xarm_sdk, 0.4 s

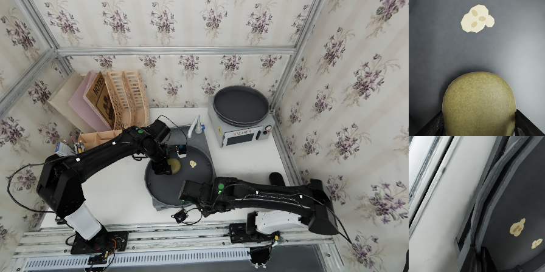R 105 -84 129, 35 21 -91, 77 49 41, 5. L 262 40 125, 4 -32 -94, -99 -15 1, 68. Camera -151 -71 844, 62 -6 -78, -7 -100 2
right.set_servo_cartesian([105.0, -84.2, 128.6, 156.0, 0.3, 122.5])
right.set_gripper_position(46)
left.set_servo_cartesian([262.3, 39.8, 125.5, 179.6, -19.1, -81.2])
left.set_gripper_position(659)

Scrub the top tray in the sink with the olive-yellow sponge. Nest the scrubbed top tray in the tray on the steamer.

right.set_servo_cartesian([105.1, -84.2, 128.8, 156.0, 0.4, 122.5])
right.set_gripper_position(0)
left.set_servo_cartesian([210.7, -1.1, 115.8, 176.2, -18.8, -79.8])
left.set_gripper_position(266)
